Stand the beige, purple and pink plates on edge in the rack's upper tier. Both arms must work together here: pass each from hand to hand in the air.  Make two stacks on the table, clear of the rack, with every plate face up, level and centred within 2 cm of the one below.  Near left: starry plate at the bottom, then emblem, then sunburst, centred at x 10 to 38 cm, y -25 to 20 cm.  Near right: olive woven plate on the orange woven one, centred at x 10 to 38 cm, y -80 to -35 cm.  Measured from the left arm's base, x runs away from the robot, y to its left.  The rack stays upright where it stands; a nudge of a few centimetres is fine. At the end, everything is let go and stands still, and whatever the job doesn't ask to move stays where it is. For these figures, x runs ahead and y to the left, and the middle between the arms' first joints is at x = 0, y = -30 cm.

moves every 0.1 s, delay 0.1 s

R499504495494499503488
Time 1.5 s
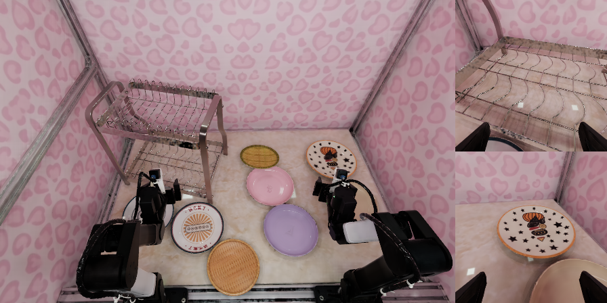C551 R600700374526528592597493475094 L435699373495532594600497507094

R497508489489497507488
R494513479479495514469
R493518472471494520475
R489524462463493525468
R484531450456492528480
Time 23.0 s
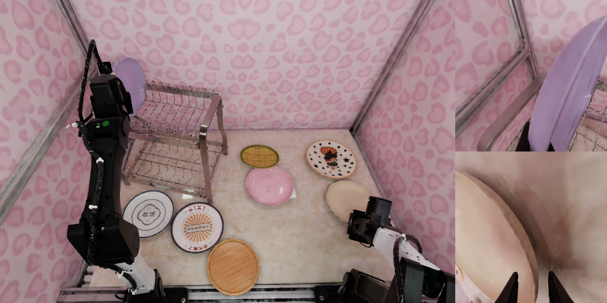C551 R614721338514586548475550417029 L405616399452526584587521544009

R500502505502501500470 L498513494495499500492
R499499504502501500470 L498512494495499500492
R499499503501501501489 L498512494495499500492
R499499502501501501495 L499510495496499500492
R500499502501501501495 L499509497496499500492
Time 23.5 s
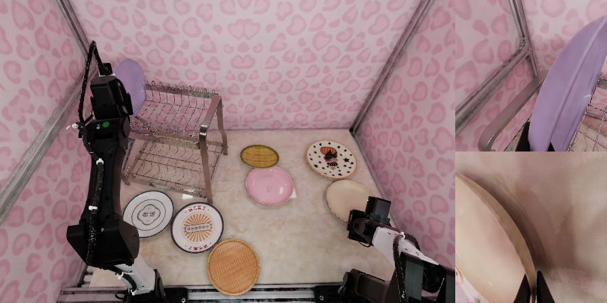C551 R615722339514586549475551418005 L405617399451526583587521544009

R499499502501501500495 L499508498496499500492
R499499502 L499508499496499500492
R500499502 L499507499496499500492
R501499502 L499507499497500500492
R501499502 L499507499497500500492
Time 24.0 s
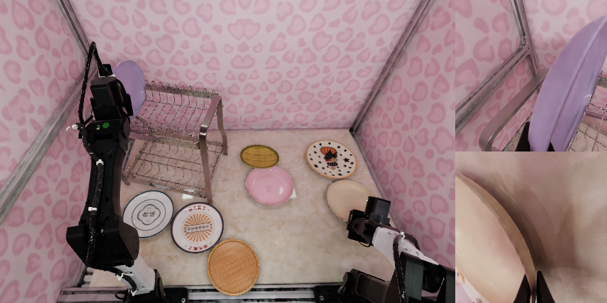C551 R615722339514586549473551418005 L405617398451527583587521544009

L499507500497500500492
L500507500497500500492
L500507500497500500492
L500506500
L500506500
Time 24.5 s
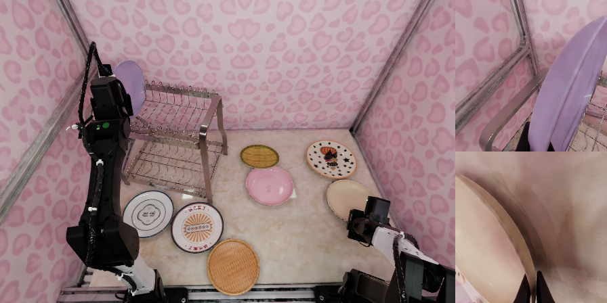C551 R615722340515586549474551418005 L405617398451527583587521545009

L499506500
L500506500
L500506501
L501505501498500500524
L500505501498500500524
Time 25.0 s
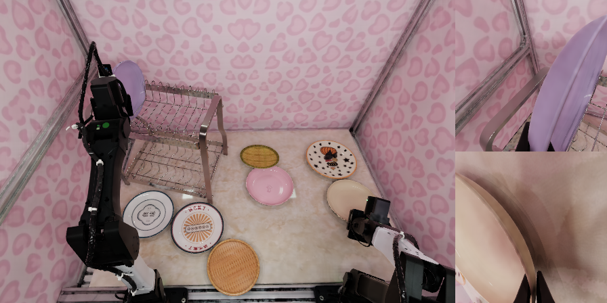C551 R615722340515586549474551418005 L404618397451528582587522544011

L500502502500500500518
L500487506508501499500
L501479506511501499500
L501477507512501499500
L502478506511501500500
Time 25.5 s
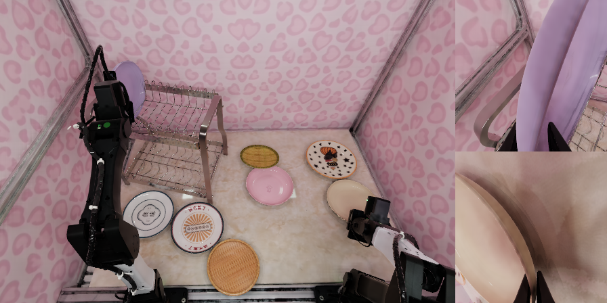C551 R615722340515586549474551418005 L404624396450536579587527542031

L502480505510501499500
L501484504508501499500
L501488502506500500500
L501491501504500500500
L501495499
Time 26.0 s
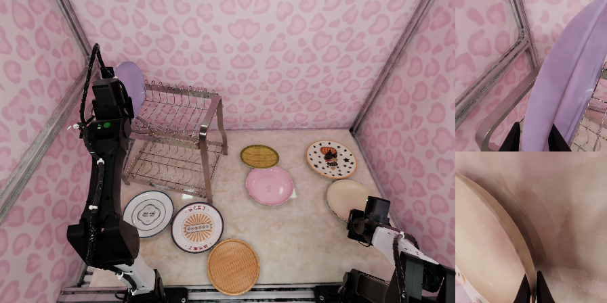C551 R615722340515586549474551418005 L404620398451530582587523544031

L500498498
L500499498
L500499498
L500500498
L500499498
L500499498
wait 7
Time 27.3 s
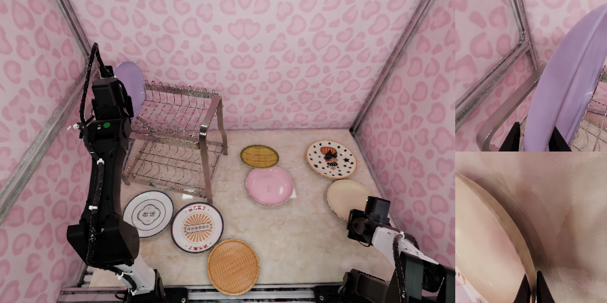C551 R615722340515586549474551418005 L404619398451529582587522544031

hold
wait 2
R500487500499499501495 L506496490
R500474500498500501495 L512492479
R500453500497500501495 L519488466
R499438497495500501495 L525488459
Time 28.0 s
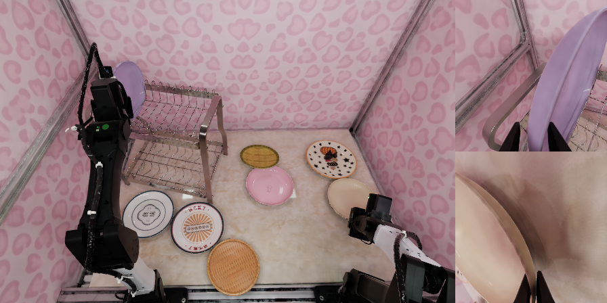C551 R615717341515586549474551418005 L406617394451529583587522544031

R491437492494497500495 L528494456498502499500
R484444486492494499495 L529502456497503497500
R469458482495486494495 L537516452494512493500
R460465482499480489495 L546526449493520490500
R451466486505474482495 L556531446493528487506
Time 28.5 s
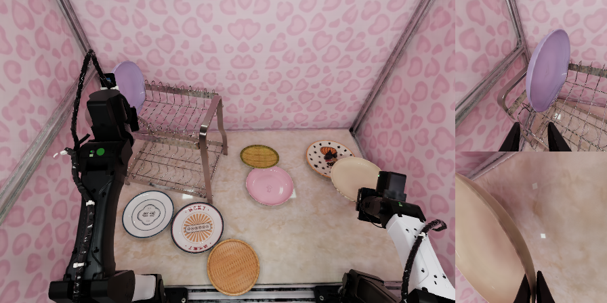C551 R610690344514583554486556418005 L420610374459527587591519537031

R450461492510471478495 L564531446494533485506
R452456498514471476495 L572531451493537483505
R456453502516472475495 L577533455492540482500
R458452504517472474495 L583536463491543482500
R458451506519472473495 L588538468490544481500
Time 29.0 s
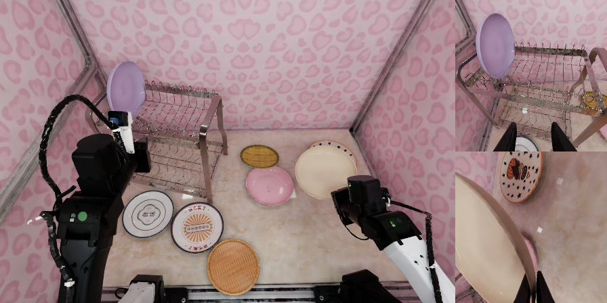C551 R585675342504571571538564434005 L443615349504531595600502496038

R457449508521472474495 L591536475491545481500
R456446510522472475495 L591531478492545480500
R454444511523471475495 L575522486494537483500
R452443512524470476495 L561512491497530485500
R450443511524469476495 L537501497500518489500
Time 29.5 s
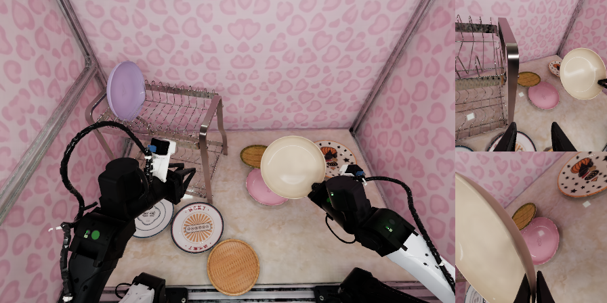C551 R563659344487554583579556476005 L475628337558533575581479446038

R448442511524468476495 L522498501501510493500
R446442509523467477495 L511498504501505496500
R444443508523465478495 L508501505500503498500
R452452505519470483495 L507504506
R461461502516474487495 L506505506
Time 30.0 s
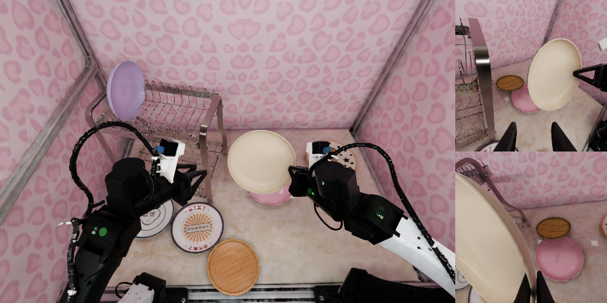C551 R542641348465542584593528524005 L481627335568527568573475437038

R476474499511483493495 L505504505
R486482498507489497495 L503504504
R492487498505494501495 L501502502
R494488499503497503495
R495488499503498504495
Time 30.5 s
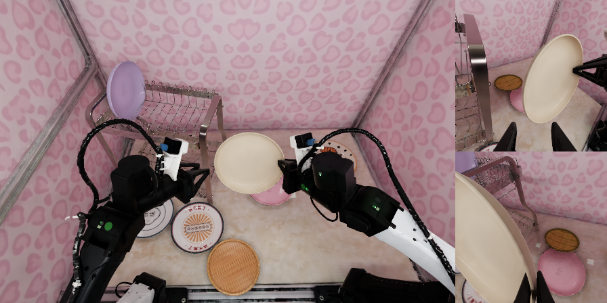C551 R535636348456539581590514542005 L482628337569528567572473436038

R496488499502498504495
R497488500502499504495
R498490500502499504495
R499495500
hold
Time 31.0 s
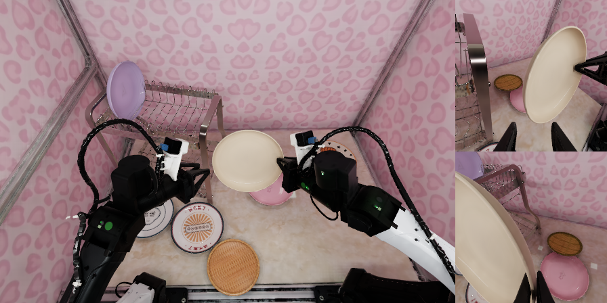C551 R534633348453536581588516544005 L482628337569528567572473436038

hold
R502502500
R502503500
R502503500
R501503499
R501503499
R501503500
R501503500
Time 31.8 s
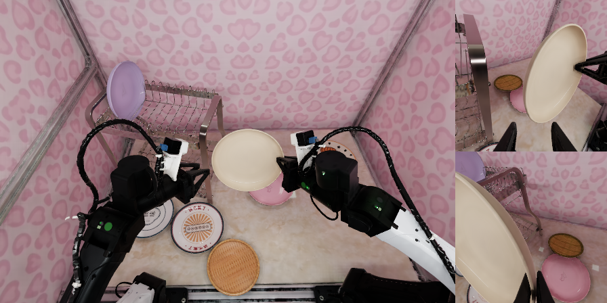C551 R534632348453535581588516544005 L482628337569528567572473436038

hold
hold
hold
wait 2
L504504508500502499500
L509508516500504498500
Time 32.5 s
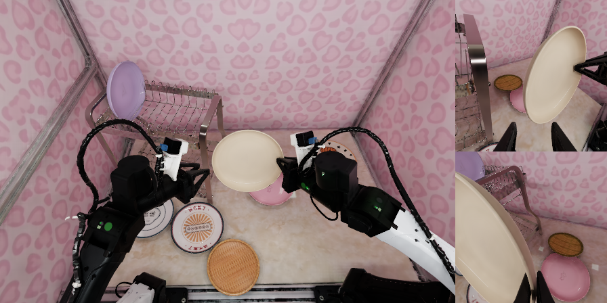C551 R534633348453535581588516544005 L482628337569528567572473436038

L516512523500505498500
L519513526500505498500
L516509521501504498500
L515504517502502498500
L516497511504502498500
